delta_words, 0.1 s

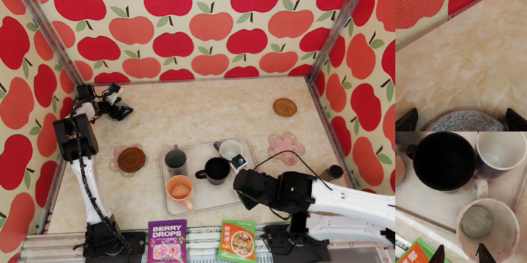R 136 748 271, -25 86 45, 83 -5 56, 36. L -355 876 721, 59 55 59, 71 -2 -70, 92. Camera 890, -1 84 54, 100 2 0

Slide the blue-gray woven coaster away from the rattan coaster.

R right 0 tipaway 0 open 1 L left 19 down 8 near 9 tipnear 2 ccw 2 tipleft 2 open 1
